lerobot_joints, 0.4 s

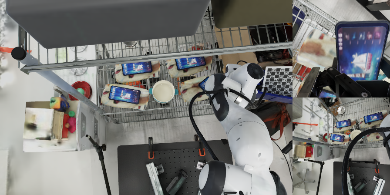R joints -19 29 -1 -110 10 134 -66, 574 -185 156, -5 12 -99, -63 77 13, 79. Camera 339 165 1311, 19 0 -98, -1 -100 0
{"j1.pos": -19.0, "j2.pos": 29.4, "j3.pos": -0.9, "j4.pos": -110.2, "j5.pos": 9.9, "j6.pos": 134.5, "j7.pos": -66.2, "grip.pos": 90}

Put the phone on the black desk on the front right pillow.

{"j1.pos": -26.4, "j2.pos": 41.7, "j3.pos": 9.3, "j4.pos": -97.5, "j5.pos": 5.1, "j6.pos": 133.3, "j7.pos": -107.6, "grip.pos": 44}
